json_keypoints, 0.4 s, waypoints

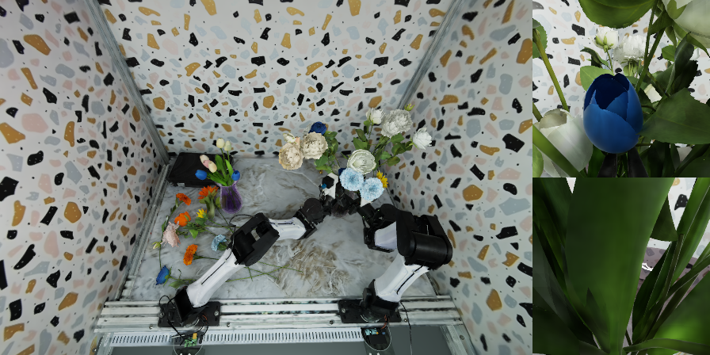R 406 -297 159, 90 42 3, 42 -91 -1, 70. L 385 -252 259, 62 -66 43, -77 -61 19, 6. Camera -130 61 881, 64 -2 -76, -2 -100 1
{"right": {"points": [297.3, -348.1, 155.6, 386.6, -256.3, 159.3, 425.1, -338.1, 158.7]}, "left": {"points": [310.2, -173.3, 207.2, 374.7, -259.9, 261.3, 394.6, -244.2, 256.4]}}

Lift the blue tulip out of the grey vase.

{"right": {"points": [297.1, -348.5, 155.7, 387.4, -258.8, 159.3, 423.8, -336.1, 158.6]}, "left": {"points": [304.4, -142.8, 267.6, 367.9, -223.1, 331.1, 384.9, -211.6, 325.1]}}
